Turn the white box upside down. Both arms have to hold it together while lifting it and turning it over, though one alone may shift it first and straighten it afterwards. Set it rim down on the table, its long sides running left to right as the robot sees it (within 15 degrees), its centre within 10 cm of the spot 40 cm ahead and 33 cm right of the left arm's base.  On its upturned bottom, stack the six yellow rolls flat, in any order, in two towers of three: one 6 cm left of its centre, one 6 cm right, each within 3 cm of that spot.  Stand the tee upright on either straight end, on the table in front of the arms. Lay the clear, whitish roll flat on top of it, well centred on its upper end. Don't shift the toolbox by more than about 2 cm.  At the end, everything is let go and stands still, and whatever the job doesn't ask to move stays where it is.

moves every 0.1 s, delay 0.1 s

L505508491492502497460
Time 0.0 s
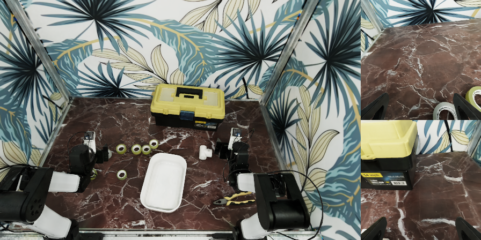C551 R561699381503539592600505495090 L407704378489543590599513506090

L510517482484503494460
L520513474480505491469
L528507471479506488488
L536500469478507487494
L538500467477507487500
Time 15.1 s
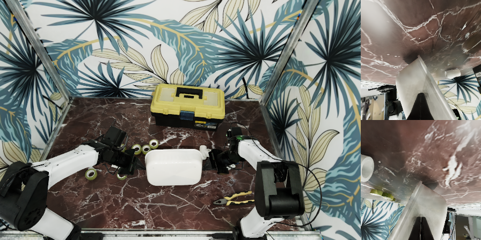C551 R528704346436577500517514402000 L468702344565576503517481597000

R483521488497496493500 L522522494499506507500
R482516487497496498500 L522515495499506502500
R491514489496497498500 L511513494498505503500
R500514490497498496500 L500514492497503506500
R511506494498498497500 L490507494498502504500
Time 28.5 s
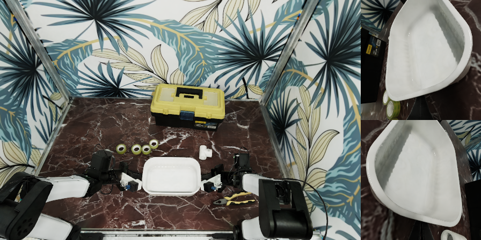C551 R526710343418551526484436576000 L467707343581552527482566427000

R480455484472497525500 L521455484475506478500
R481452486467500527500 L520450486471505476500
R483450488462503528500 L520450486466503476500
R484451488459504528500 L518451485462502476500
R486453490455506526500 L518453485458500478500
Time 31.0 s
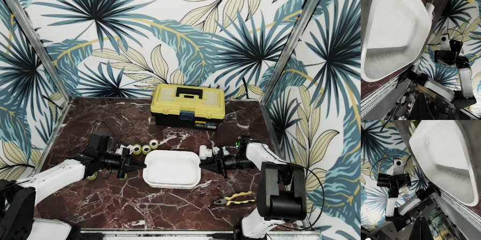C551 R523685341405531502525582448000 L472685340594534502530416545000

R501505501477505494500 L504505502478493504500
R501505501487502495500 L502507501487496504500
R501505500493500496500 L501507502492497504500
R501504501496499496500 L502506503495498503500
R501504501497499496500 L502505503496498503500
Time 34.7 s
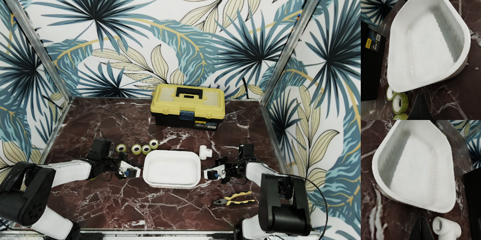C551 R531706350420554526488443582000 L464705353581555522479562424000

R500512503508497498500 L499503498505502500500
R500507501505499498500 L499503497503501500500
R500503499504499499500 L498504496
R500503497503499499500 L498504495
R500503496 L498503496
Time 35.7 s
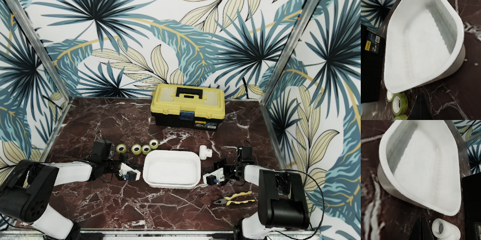C551 R531710351421554528482434573000 L464707352581554523477566428000

hold
R488494501501500503500 L512494499501502497500
R477490502501500506500 L523490499502503494500
R472487495500496509500 L528484494502507491500
R475484492499494512500 L527482490501510489500
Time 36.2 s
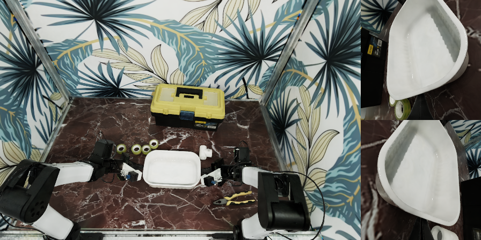C551 R528709350419552528481433572000 L466706352582552523476567430000

R479481491499492512500 L523481488500511490500
R480478491500492511500 L522478488501511491500
R481475491500491512500 L522475488501511490500
R481472491499490513500 L521471488500512489500
R481474491499490513500 L521471488500512489500
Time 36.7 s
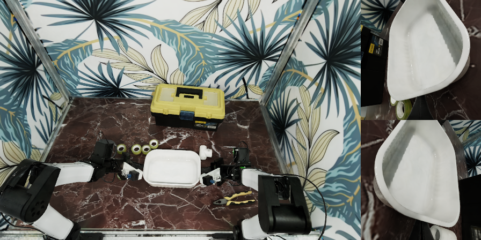C551 R527708350420552530483433572000 L467706353582552524478567430000

R481475492499490512500 L522471489501512489500
R481476492501490512500 L522472489501511489500
R481477493501491512500 L522472490502511489500
R481477493502491513500 L522472490502511489500
R481478494502491513500 L522472490502511489500
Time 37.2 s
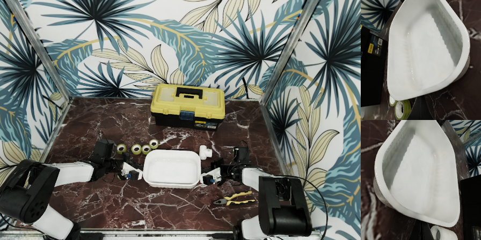C551 R527708350420553529483435574000 L467706353582552524478566429000

R481478493501491513500 L522472490502511489500
R481478493501491512500 L522472490502512489500
R481478493501491512500 L522472490502512489500
R481478493501491513500 L522472490502512489500
R481478493501491513500 L522472490502512489500
R481478493501491512500 L522472490503512489500
R481478493501491512500 L522472490503512489500
R481474492494493517500 L521468489495510486500
R481470490486495521500 L521464487487508483500
R482465493481497524500 L520459489481506480500
R484462496478499526500 L519456490479505478500
R485463495472500527500 L518457490474503477500
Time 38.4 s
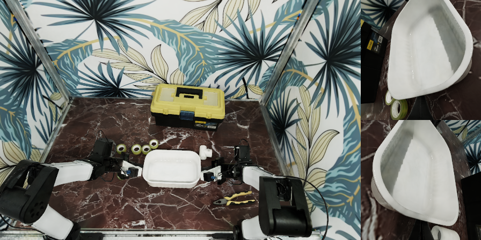C551 R527705350418551527490441580000 L467704353584550521485558420000

R485467493466502528500 L517460489469502477500
R485474490472500524500 L517465488476504481500
R485479489480498520500 L517469489485506485500
R486482489487496517500 L517473489492508488500
R486482491492495515500 L517474490497509489500
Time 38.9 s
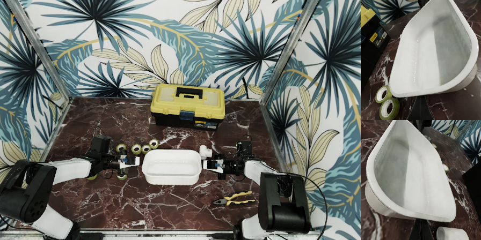C551 R527701350413544523504462592000 L467700353588544516499536407000

R486482493494494514500 L517474491499510489500
R486482493495494514500 L517474491501510489500
R486482494496494514500 L517474491501510489500
R486482493496494514500 L517474491502511489500
R486482493497494514500 L517474491502511490500
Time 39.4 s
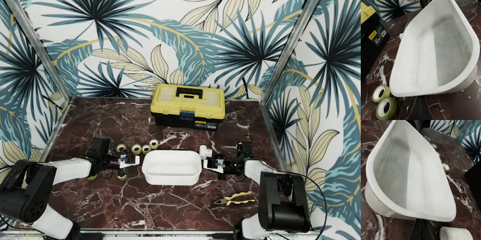C551 R527701350413544522506465593000 L467700352588544516501532405000

R486479492483498518500 L516471490488506487500
R487476491469502521500 L516469489474502484500
R487475492462505522500 L516467489468499483500
R488474494461506521500 L517466490467498485500
R488476492458508520500 L516467490464497486500
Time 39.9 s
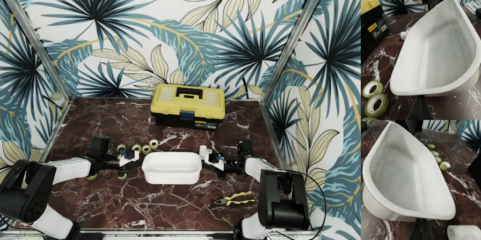C551 R527700350411542520514485598000 L467699352590542514510511401000

R488478492454509520500 L516467490461495486500
R488480492464506518500 L516469490472499487500
R488482492475502516500 L516471490483503488500
R488483493485499515500 L516472491493506489500
R488483495491498514500 L516472491498508490500
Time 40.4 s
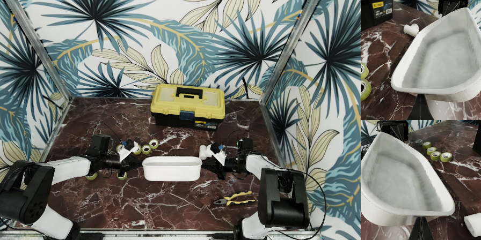C551 R527698349411542517527520594000 L467698351590542512524475406000

R488482496494497513500 L516472492501509490500
R488482496495497513500 L516472492502509490500
R488482496496496513500 L516472492503509490500
R488482497496496513500 L516472492503510491500
R488481495482501515500 L516471490489505489500
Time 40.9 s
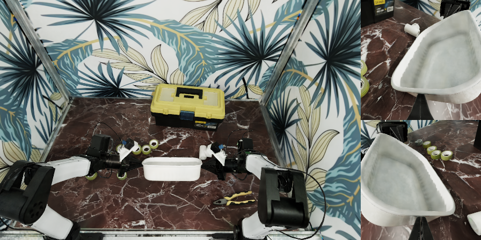C551 R527698348410542516528525593000 L467699351590542512526470408000

R488480494467506517500 L516470489474499488500
R488480494460508517500 L517470488468497488500
R489481496460509517500 L517470488467497488500
R490482496458510516500 L518471487465496488500
R490482495455511516500 L518471487463495488500
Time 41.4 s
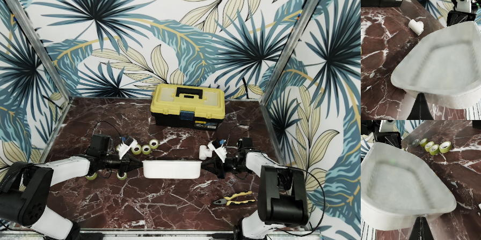C551 R526698347410541513536554576000 L466698350590542511535443426000

R490482496466508515500 L518472488473498489500
R490483497477504514500 L517473489485503489500
R489483497487501513500 L517474490494506490500
R489483498492500512500 L516474491499508491500
R489483499494499512500 L516474491501509491500
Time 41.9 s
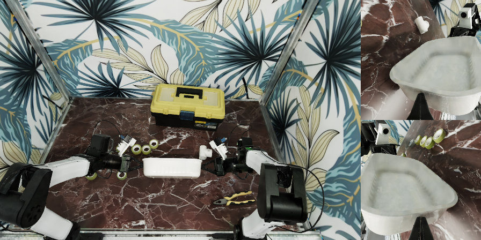C551 R526697345409541511540574553000 L467698349590542510541424450000

R489483499496498512500 L516474491502509491500
R490483499497498512500 L516474491503509491500
R490483499497498512500 L516474491503509491500
R490483500497498512500 L516474491504510491500
R490483500498498511500 L516474491504510491500
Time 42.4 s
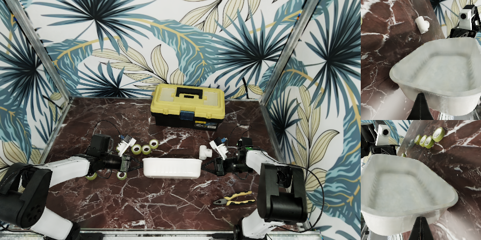C551 R526697345409541510540576551000 L467698349590542510541423452000

R490483500498498511500 L516474491504510491500
R490482500499498511500 L516474491504510491500
R490482500498498511500 L516474491504510491500
R487478499496498514500 L519470489502511489500
R485474497493499517500 L521466487501512486500
R486476497485501517500 L521467487493509487500
R486477496479503517500 L520468486487506487500
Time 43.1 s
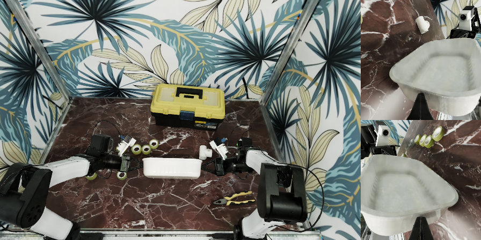C551 R526697345409541510540577549000 L467698349590542510541422453000

R487477497472505517500 L521467485480504487500
R487477498467507517500 L521467484476502487500
R488477498463508516500 L521467483472501487500
R488478497460509516500 L521468483469500487500
R488479497469507515500 L520470483477503488500
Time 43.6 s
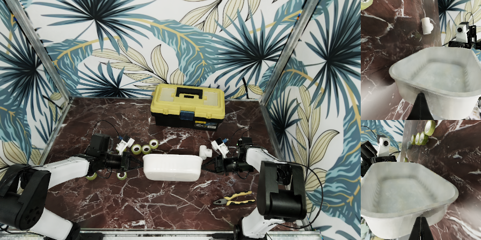C551 R526696344409540508541590518000 L467697348591541510542411484000

R487480497479504514500 L520471484486507488500
R487480498488502514500 L519472484494510489500
R488480499492500514500 L519472485499511489500
R487480499495500514500 L519472486501511489500
R487480499496499513500 L519472487503512489500
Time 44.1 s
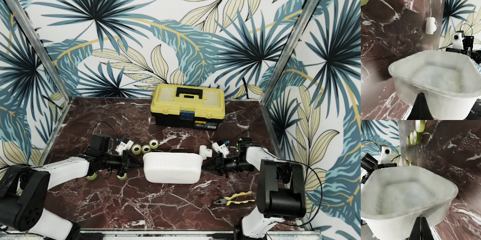C551 R526695343408540506540592498000 L467696347591540508540409504000

R487480499496499513500 L519472487503512490500
R487480499497499513500 L519472487504512490500
R487479496482503514500 L518472485489508489500
R487479493468506514500 L518472482475503489500
R487476492457509513500 L518470481464500490500
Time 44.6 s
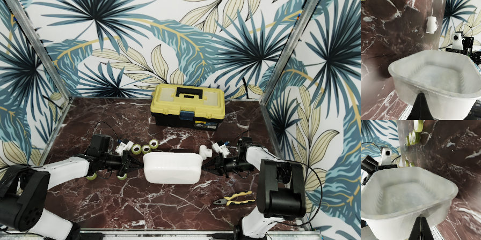C551 R526695343408540506539592491000 L467697346591541507540409511000

R488474492452510513500 L518467482460498490500
R488473492449511512500 L517463483458497490500
R488473492448512511500 L518460483458497490500
R489474493447513510500 L518459484458497490500
R489475493447513509500 L518459484458497490500
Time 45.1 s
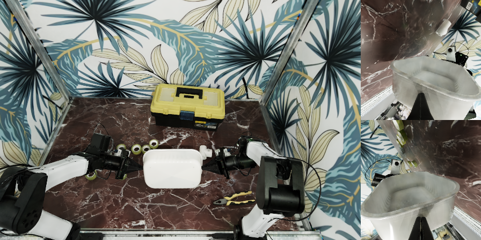C551 R526690341408539500532577444000 L467695343591542503532427560000

R489479496450512508500 L518461484461498489500
R489482497454511507500 L518463484464499489500
R490485498457510507500 L519465485467499488500
R490487497459509506500 L519466486469500489500
R490488496459509506500 L518467486470500489500
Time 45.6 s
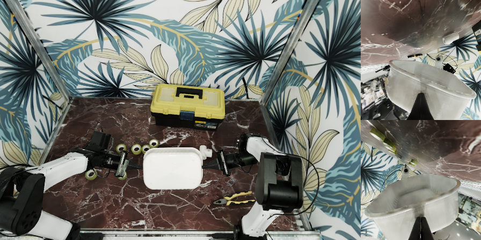C551 R525687341407537495521541411000 L467693341591542499518463591000

R490489495460509505500 L518467486471501489500
R490488496469507505500 L518467487480503488500
R490488497478504505500 L518468488488506488500
R490489498485503506500 L518468489495508487500
R490490498488502506500 L518468490498509487500
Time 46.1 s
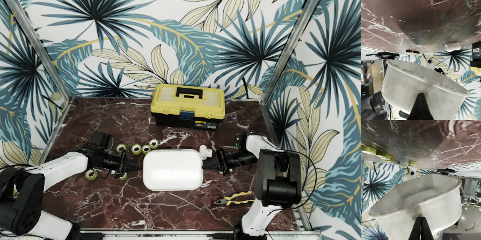C551 R525687341407536492514515402000 L468692340591542497508489599000

R490490498490501506500 L518469490500510488500
R490490498491501506500 L518469490501510488500
R490490498491501506500 L518469490502510487500
R490490498491501506500 L518469491502510487500
R490490498492501506500 L518469491502510487500
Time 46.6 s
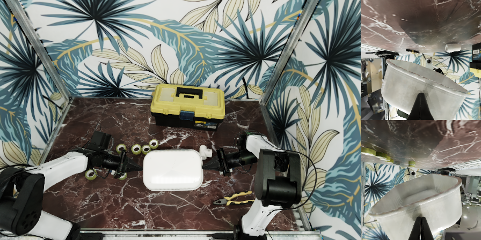C551 R525686341407536492513511401000 L468692340591542497507492599000

R491497499492499500500 L517476489501511493500
R492504499492498495500 L515484488500511499500
R493512500494496488500 L515492491500512506500
R493517500496495483500 L515502495501511512500
R492519500498494480500 L515512498501511517500
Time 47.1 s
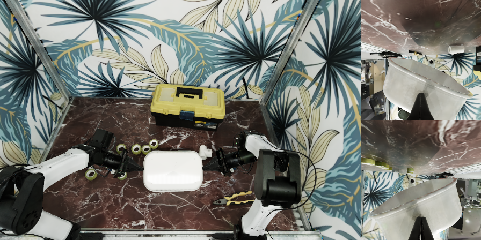C551 R526691341412546490515506401000 L468691339588548493511494599000

R491519501499494479500 L515517498501511519500
R490518503500495480500 L516520500501511520500
R489519505501495481500 L516521502502510520500
R487517512504496484500 L518518510505509516500
R485515518507496487500 L519515518509508513500
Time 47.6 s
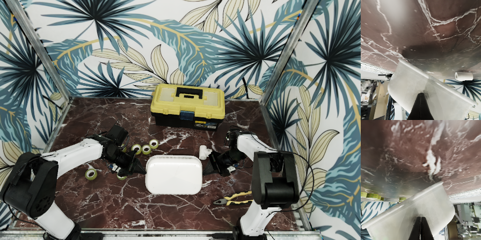C551 R528704341434573483525500403000 L469703340567573485521501598000

R483512520510497493500 L522510521513507507500
R481511520512497497500 L524506521516506503500
R482509511510498502500 L523502513514505498500
R483508500507498505500 L522500507512505495500
R492505496503498503500 L510504499506504498500
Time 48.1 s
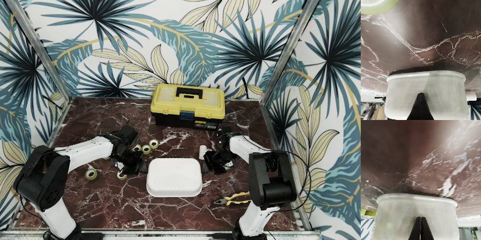C551 R528711346449585490530506405000 L469710344552585490525497597000

R501504496501499498500 L498506494501502503500
R511500496 L489499494
R521496496 L479495494
R519496497 L481494495
R514496497 L486494496
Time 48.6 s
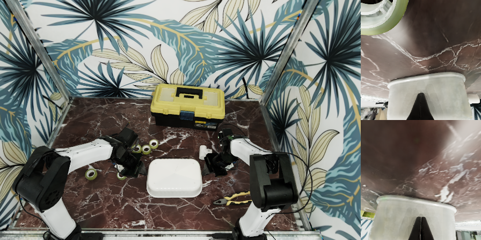C551 R530713345449586492530509405000 L467713344551586492527493596000

R505496498 L493497493
R503496499 L495498492
R503496500 L495498492
R503496500 L496498493
R503496501 L498498495
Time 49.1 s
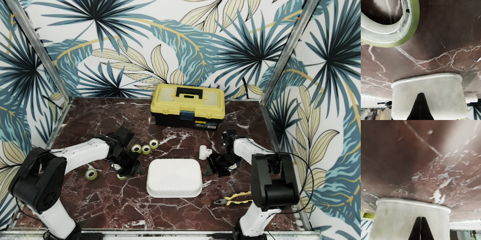C551 R532713344450586491530508405000 L464712343550586492527493596000

R502497502 L499499497
R501498502
hold
hold
hold
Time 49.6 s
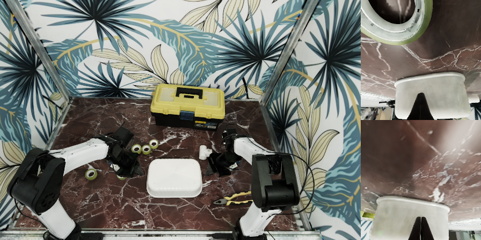C551 R533712344451586491531508405000 L464711342549586491527494596000

R509490497497506500540 L495485495504510502540
R519479493495512500540 L489470488507521505540
R537472496497521500540 L491448498520537506540
R550470500499527501540 L495432511531550506531
R551478501499525501540 L501437525538557506523
R545486500498521501524 L502450532539559508508
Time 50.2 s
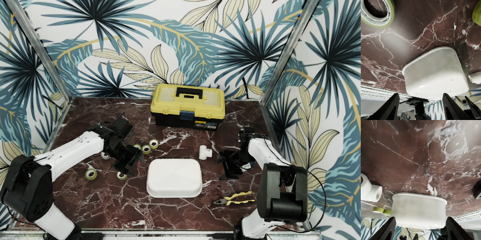C551 R546703345450587503510509401074 L463695344544589494558476578065

R529497499498512502508 L503474538538560511500
R519503498498505502500 L505491544537560514500
R509504498 L508510550536560517500
R503504499 L509519553537561518500
R500505499 L511525557538561518500
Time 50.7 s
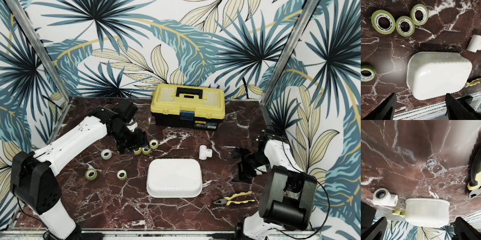C551 R557701345452587510495509401089 L464684358537593507592463515069

R499505500 L513528562538561518500
R499505500 L515536560533554517500
R499504500 L516543558527546516500
L514545549519532511500
L513543544513520507500
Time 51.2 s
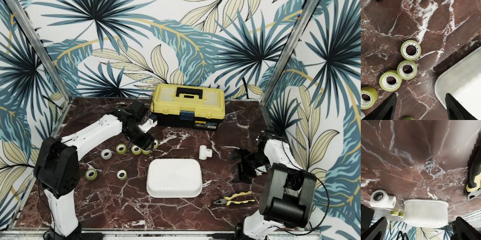C551 R557702345451587508496507400089 L466698374525595516581488443069

L511532537510511503500
L510523533509506500500
L509511527508503499500
L508504523507502498500
L506502520506501499500
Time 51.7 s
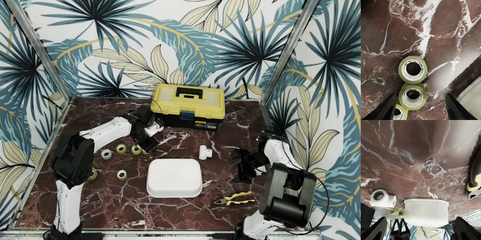C551 R557702345450586508496507400089 L469711382522596517570496429069

L505502518506500499500
L505503516505500499500
L504504516504500499500
L503503513503500499500
L502501509
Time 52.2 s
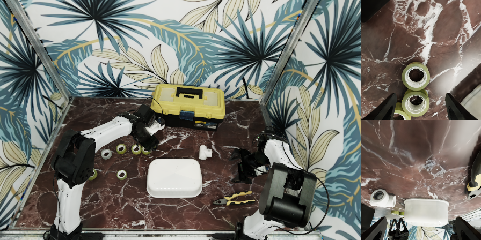C551 R557702345450586508496507400089 L470712385523595520570498428069

L501500504
L501499502
hold
hold
hold
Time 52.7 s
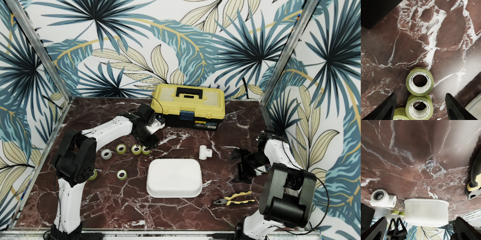C551 R557702345450586508496507400089 L471711387524595522570499428069

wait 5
L503509503500500500495
L506519507500500500495
L507522508
L506520507
L505509505
